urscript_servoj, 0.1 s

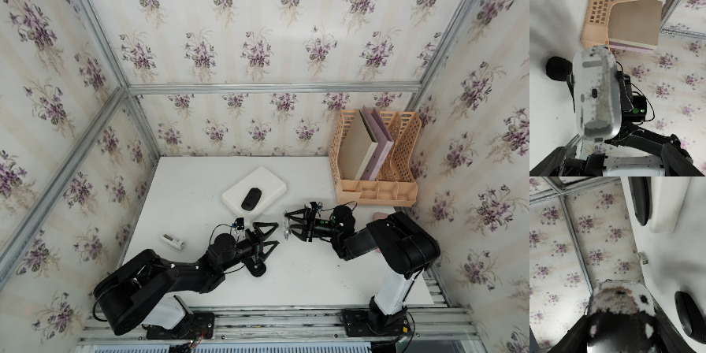R joints 20 105 28 67 -53 96, 299 -44 136, 27 96 -9, -25 -3 -97, 56. L joints -44 82 16 61 16 -98, 230 11 171, 49 -87 -9, 18 0 98, 85. Camera -127 49 895, 64 -1 -77, -1 -100 0
servoj([0.3500, 1.8386, 0.4882, 1.1777, -0.9319, 1.6809]) # right
rq_move(96) # right
servoj([-0.7732, 1.4307, 0.2766, 1.0603, 0.2852, -1.7060]) # left
rq_move(15) # left

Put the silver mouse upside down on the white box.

servoj([0.3595, 1.7926, 0.4909, 1.2149, -0.9347, 1.6886]) # right
rq_move(144) # right
rq_move(14) # left
